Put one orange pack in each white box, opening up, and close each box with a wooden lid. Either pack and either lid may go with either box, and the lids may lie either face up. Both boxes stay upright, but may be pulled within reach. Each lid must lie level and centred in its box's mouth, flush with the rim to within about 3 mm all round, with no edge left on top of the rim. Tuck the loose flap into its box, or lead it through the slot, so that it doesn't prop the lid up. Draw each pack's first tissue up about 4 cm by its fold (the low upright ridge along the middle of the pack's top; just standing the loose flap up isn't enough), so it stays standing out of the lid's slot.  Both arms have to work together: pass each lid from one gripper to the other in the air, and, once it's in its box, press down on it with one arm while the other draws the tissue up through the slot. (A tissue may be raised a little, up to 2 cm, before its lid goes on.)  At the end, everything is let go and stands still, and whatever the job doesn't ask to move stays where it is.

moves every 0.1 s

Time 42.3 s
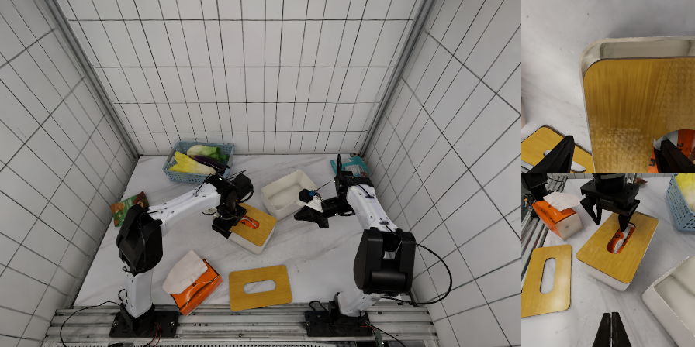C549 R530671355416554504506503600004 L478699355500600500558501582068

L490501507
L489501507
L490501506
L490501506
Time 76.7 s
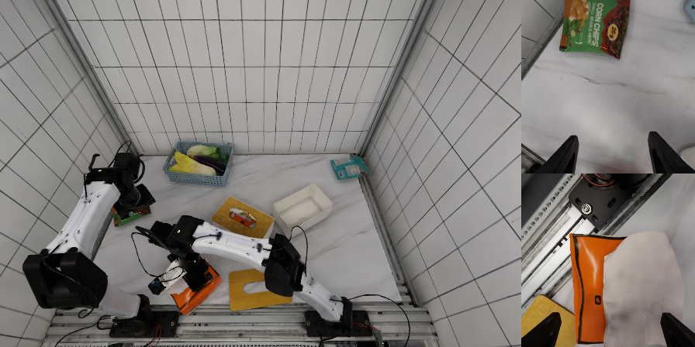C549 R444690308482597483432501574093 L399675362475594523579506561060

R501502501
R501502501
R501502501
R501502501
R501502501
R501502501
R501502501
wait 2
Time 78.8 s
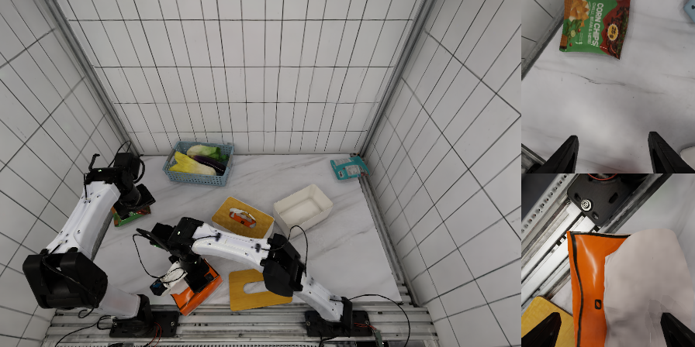C549 R445693308483597482433502574093 L399675362475594523579506561060

R500505498
R500504497
R499502497
R499501497
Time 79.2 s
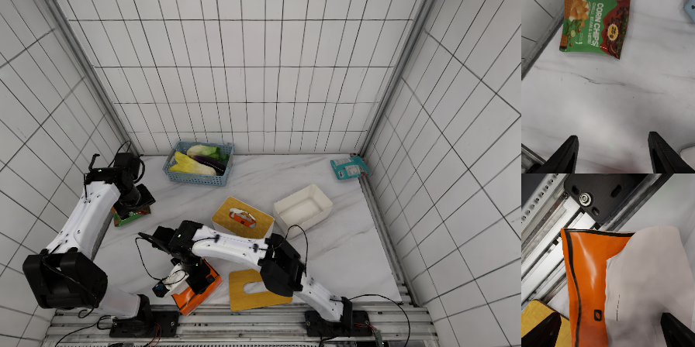C549 R445697308485597482433503574093 L399675362475594523579506561060

R499499497
R499498497
R499498497
R498496497501500503500
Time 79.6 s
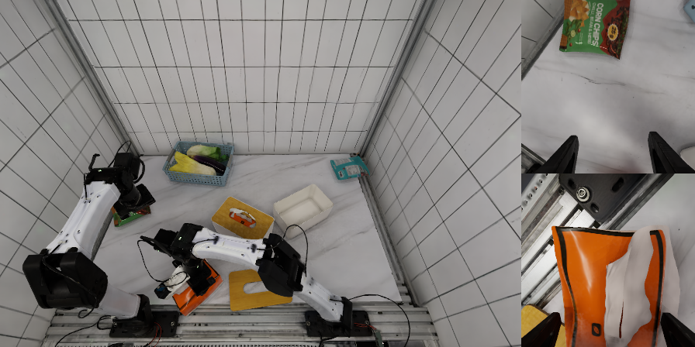C549 R445701308486597482433504574093 L399675362475594523579506561060

R498496497501500503500
R498495497501500503500
R499496497501501503500
R499497497
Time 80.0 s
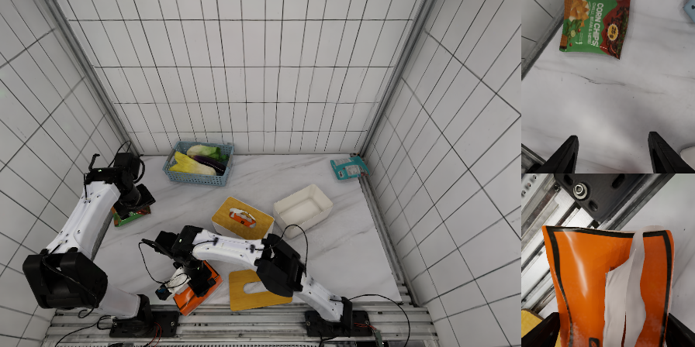C549 R445704308486597482433504574093 L399675362475594523579506561060

R499496498500500503500
R498494498501500504500
R498494498501500504500
R499496497500500503500
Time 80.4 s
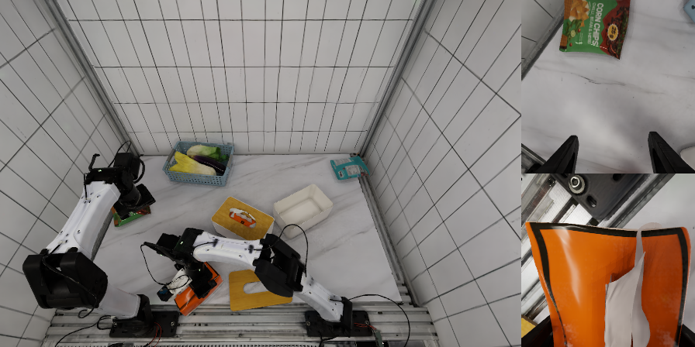C549 R446707308486597482433504574093 L399675362475594523579506561060

R498492498500500503500
R497490498501500504500
R498489498500500503500
R499489498
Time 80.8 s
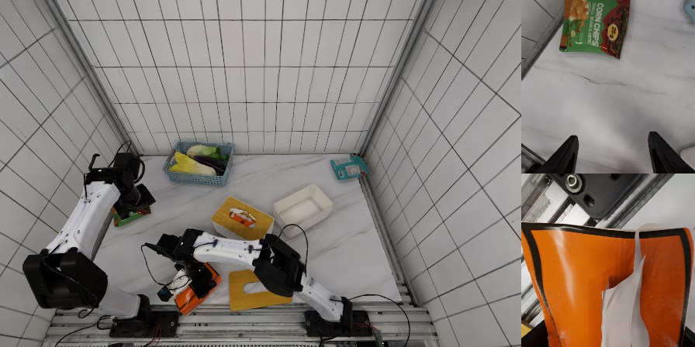C549 R445707308485597482433503574093 L399675362475594523579506561060

R499488497
R499488497
R499488497
R500490498
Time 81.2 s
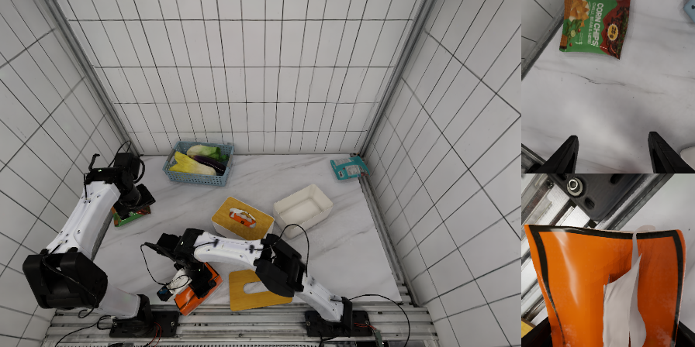C549 R445705308484597483433502574093 L399675362475594523579506561060

R500493498
R501498498
R501502498
R501502498
R501502498
R501502498
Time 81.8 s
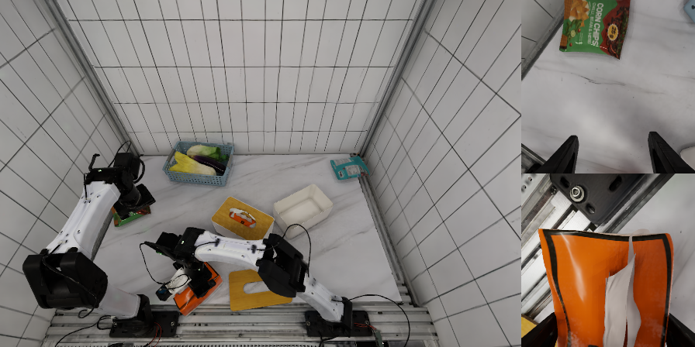C549 R445704308482597483433501574093 L399675362475594523579506561060

R502502499
R501502499
R502502500
R501502500
R501502500
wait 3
R500501500500500500495
R500501500500500500495
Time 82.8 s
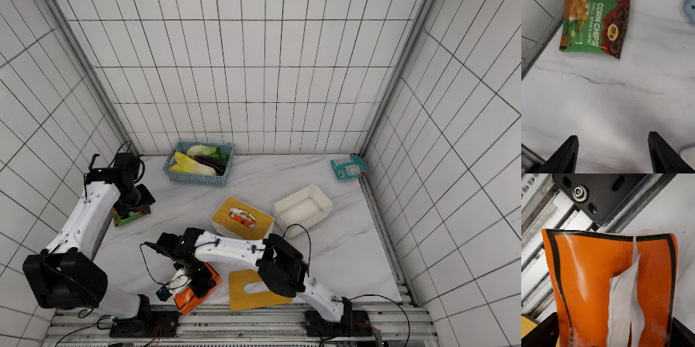C549 R445704308483597482433502574091 L399675362475594523579506561060

R500501500500500500492
R499500501501500500492
R499500500501500500492
R499500501501500500492
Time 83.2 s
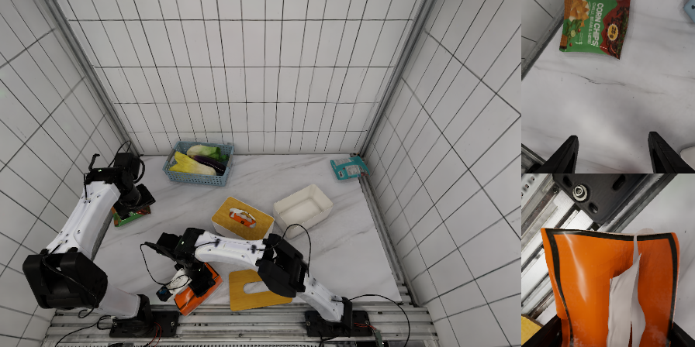C549 R445704307483597482433502574082 L399675362475594523579506561060

R499500501501500500492
R499500500500500500492
R499500501500500500492
R499500501501500500495
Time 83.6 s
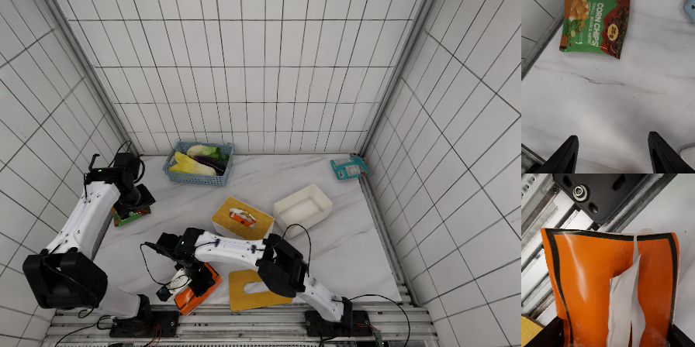C549 R445704307483597482433502574079 L399675362475594523579506561060

R499500501500500500495
R499500500500500500506
hold
R500493501500501500500
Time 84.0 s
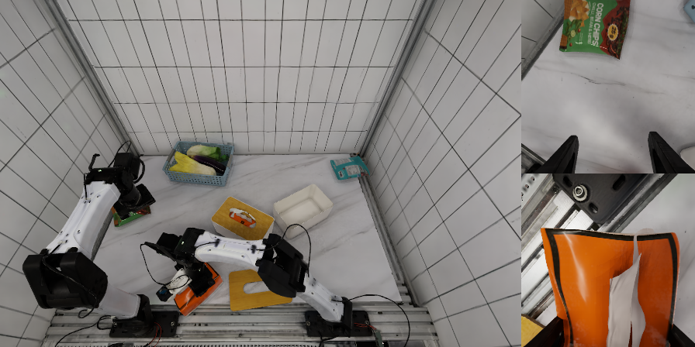C549 R445704307483597482433502574079 L399675362475594523579506561060

R501486502500502500500
R511471510500515499500
R521459519501528498500
R533446527501542496500
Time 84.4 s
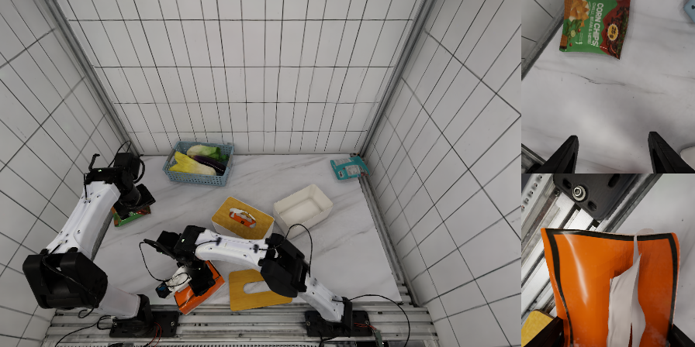C549 R448699309484597484443505582079 L399675362475594523579506561060

R540435534502550496500
R545433537501555495500 L505502495499503500500
R547437535501557494500 L510504490498507500500
R546441534501558496500 L523510476496517500500
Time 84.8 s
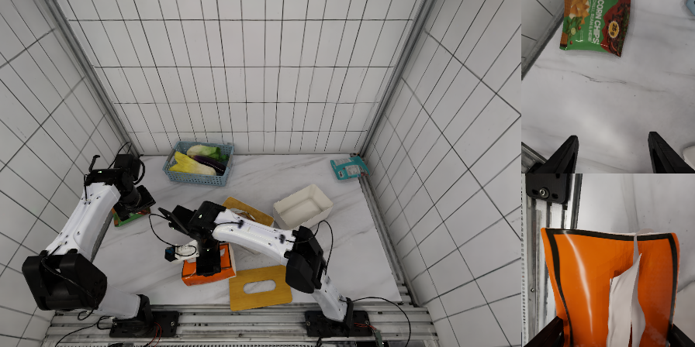C549 R459682322483598493491505599079 L400676360475594523581508558060

R548443534501558498500 L536515465495527500500
R551447535503558502500 L548519455493536500500
R552449537504558505500 L553521453493541500500
R554457539505558506500 L556523454492543500500
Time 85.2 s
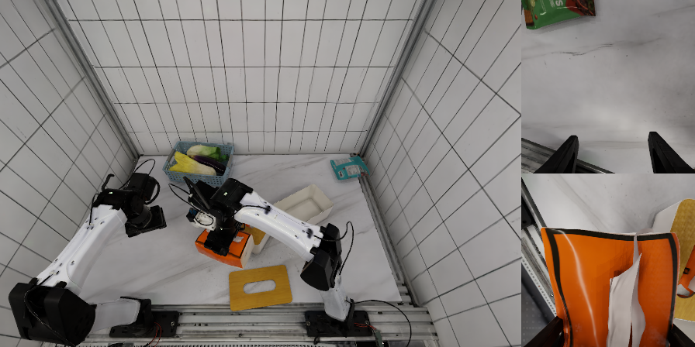C549 R475666334482598504546504589079 L414681345482595524596511526060

R556467540504558505500 L558525455491543501500
R559482543503558502500 L561526458491543501500
R559490545502558501500 L562527460490542502500
R560497546502558500500 L563527464491541502500
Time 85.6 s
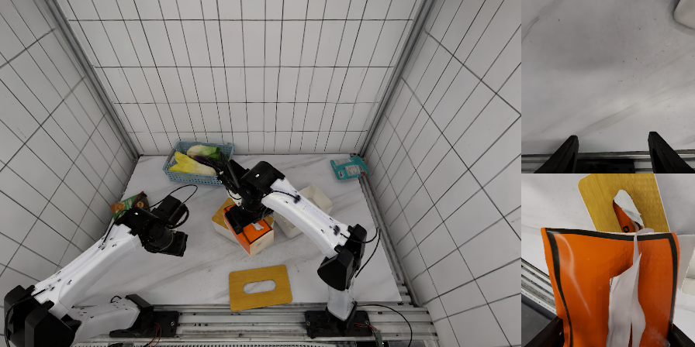C549 R494661347486598514587505549079 L433689331491597522596514476060

R561499546503557500500 L565527469491540502500
R561502545504557499500 L568528476491540502500
R561504545503556498500 L571529480491540502500
R561509544504556497500 L574528486492540501500
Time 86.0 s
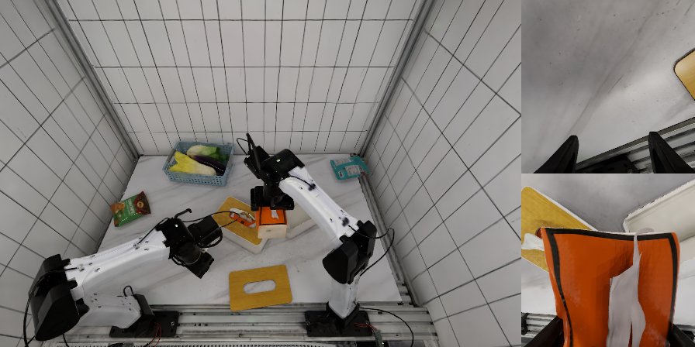C549 R515662360498598518600503495079 L453698321494599515575514435060

R561514544503556496500 L579523491493541499500
R559523544502556495500 L583521498494542498500
R558529545501556495500 L583521499493543498500
R556529544502553494500 L577521500493541499500
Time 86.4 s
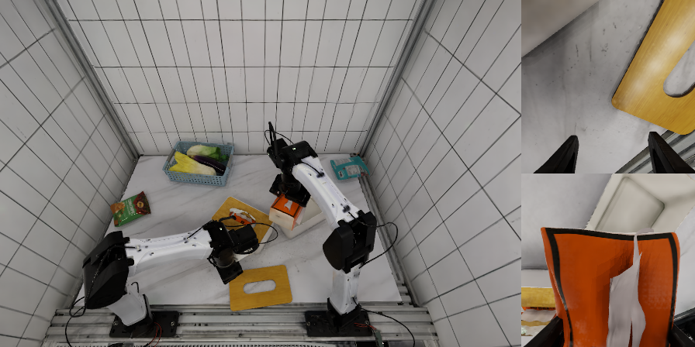C549 R535669371511599512582498442079 L477706321497599510542510410060

R553525543504551494500 L571520499493540500500
R541515536507540495500 L552516497494532500500
R531508529508530496500 L537512496494525500500
R520501518507518496500 L517508494495515501500
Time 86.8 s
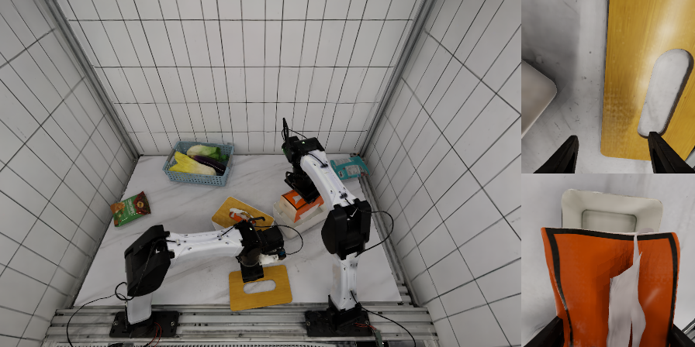C549 R547676378518598507553496415079 L494710322501600507513507401060

R512497513506510496500 L508505494496509501500
R508497511505506496500 L502505493496505502500
R508498509504504496500 L501504493496503502500
R508499508504503496500 L501505494496502502500
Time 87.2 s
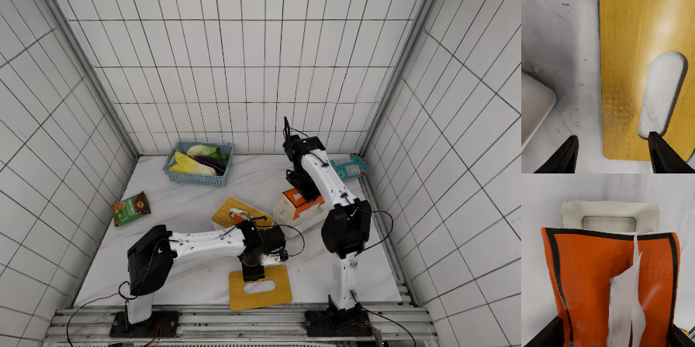C549 R548675379518598508548498412079 L495710322501600507508506401060

R508499507503502496500 L502505494497502501500
R507499507503501497500 L502504495497501501500
R505500505502500498500 L501503496
R503500504 L500501498
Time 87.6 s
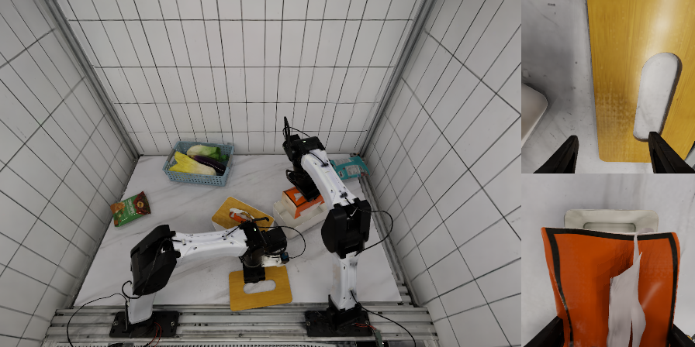C549 R549675380521597510547499412079 L496711321500600504507504400060

R501500502
hold
hold
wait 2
R501507499
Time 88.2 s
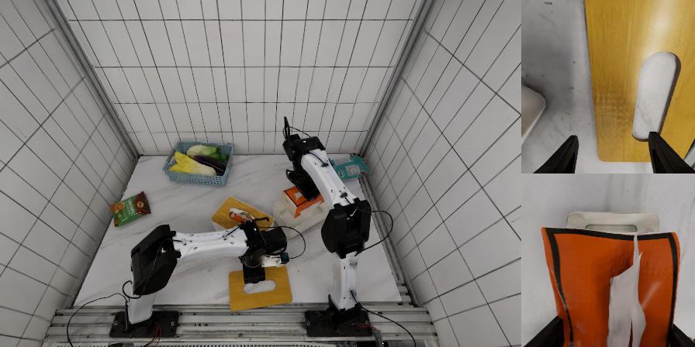C549 R549675381521597511547500412079 L496711321500600503507503400060

R501514500
R500527499
R500534499
R499536500
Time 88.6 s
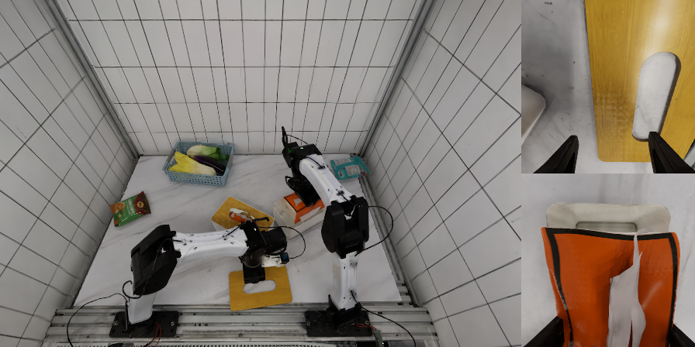C549 R550686380523597506547494412079 L496711321500600503507503400060

R498533502504500501500
R498527505506500502500
R497524505507500502500
R497518505507500502500
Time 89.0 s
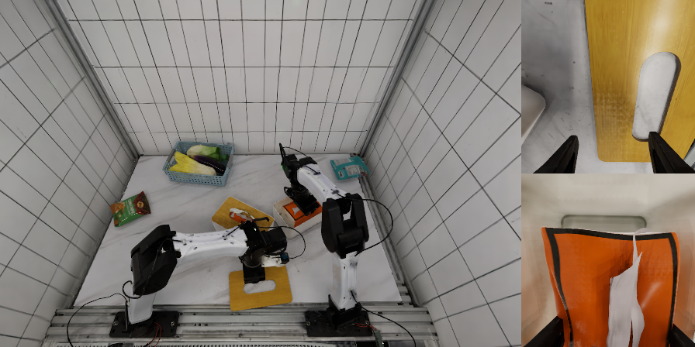C549 R550699379523597505547494412079 L496711321500600503507503400060

R498515505506500502500
R498509505506500502500
R498507503505500502500
R498505501503500502500 L501503500
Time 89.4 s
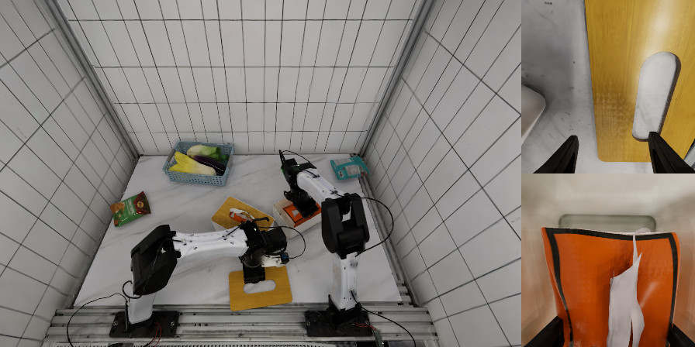C549 R550703380523597508548496412079 L496711321500600503507503400060

R498503500 L502506499
R498502500502500501514 L502509499
R498502499501500501509 L502512498
R498502498 L501514498
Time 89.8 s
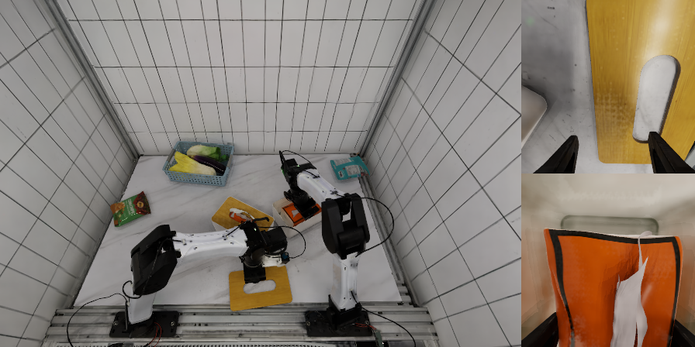C549 R550703381523597510548498412089 L496711321501600504507504400060

R498502497 L499517497
R498494497 L497519496
R498485498 L497519496
R499471498 L497519497
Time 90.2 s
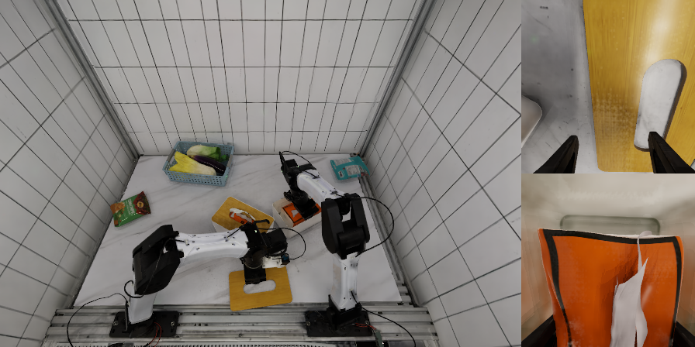C549 R550703381523597510548498412089 L497714321501600504507504400060

R499458498 L498518497
R501447499496500509500 L497518497
R503442498491500517500 L497517497
R504450494488500519500 L496515497
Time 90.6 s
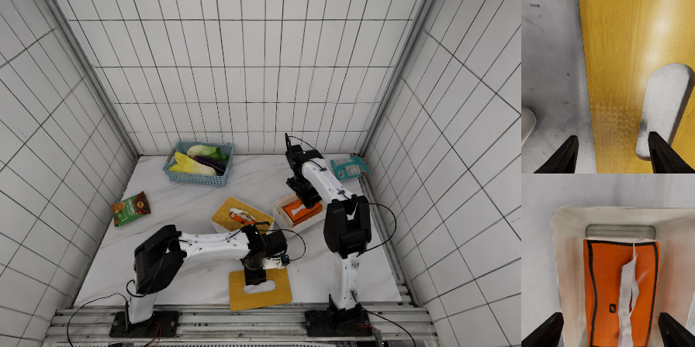C549 R551687386514598513546505411089 L497716321501600504507504400060

R503466487484499518500 L497512497
R496493479482497512500 L496511497
R491506478483496508500 L496510497
R491508481487496505500 L496510496
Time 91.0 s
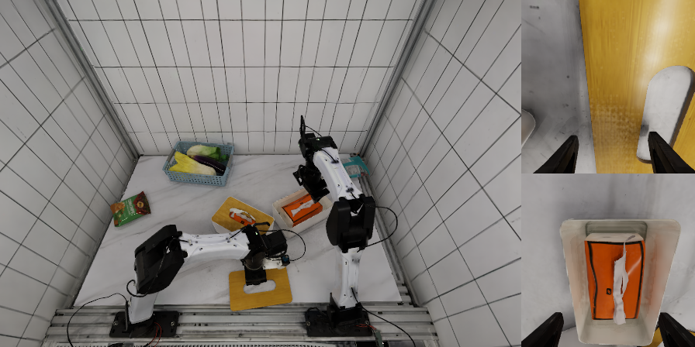C549 R553682384504600504545502411089 L497717321502600504507504400060

R493503487492497504500 L495510496
R494501492495498503500 L496509497
R495501494496499503500 L498505498
R496501495496499502500
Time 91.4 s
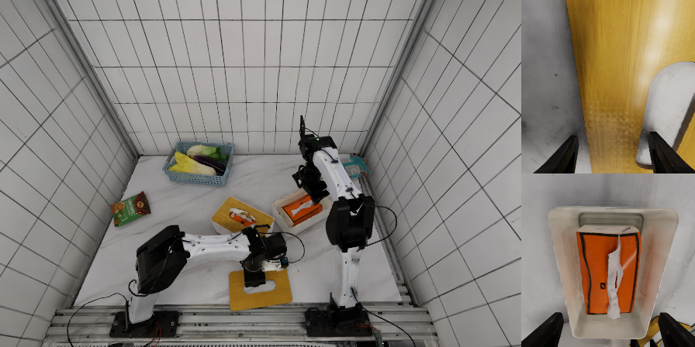C549 R552682382502600500546499411089 L496719320499600503507503400060

R497501497497499501500
R499501498
R499501499
hold
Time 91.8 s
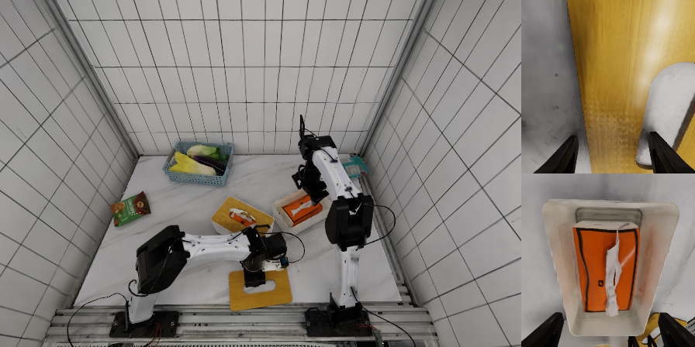C549 R551682382501600498547498412089 L496719320500600503507503400060

hold
hold
R497499498504498502500 L500501500500500500460
R494497496507495505500 L500501500500500500460
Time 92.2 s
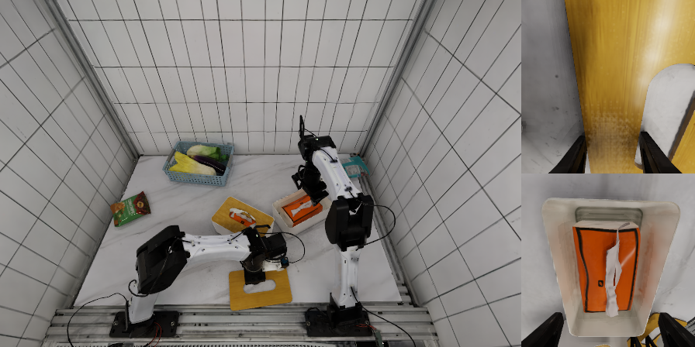C549 R551684381500600497548497412089 L496719320500600503507503400044

R488493490514490510500 L499500500500500500460
R483482489522487514500 L499500500500500500460
R478473490530483518500 L499493500500500500460
R473470494535480521500 L499486500
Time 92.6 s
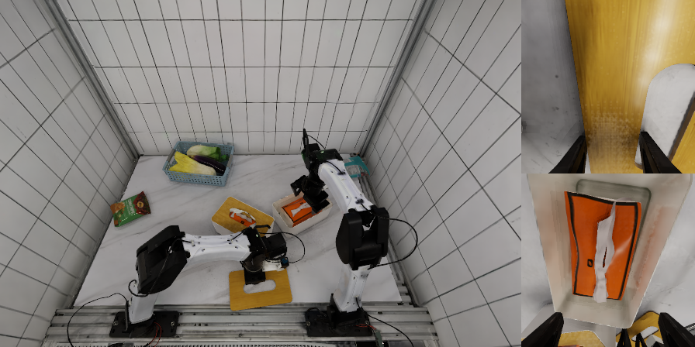C549 R547682373488599509557514419089 L496719320500600504507504400044

R469472495538477523500 L499469501500499490490
R467474494540474523500 L500451503501498480490
R464471495544471524500 L501433504501497464490
R462467494547469524500 L507420509502496451490
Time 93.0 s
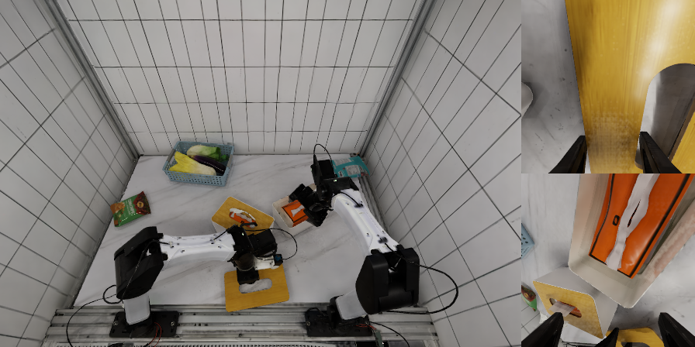C549 R539680365463587532566549443089 L492710319515599503511502401044

R461463494550468523491 L513417512502497443490
R461460493552467522491 L519417511502499440490
R462458491554466520490 L522418509503500439490
R463455489555466518494 L522416508504501439490
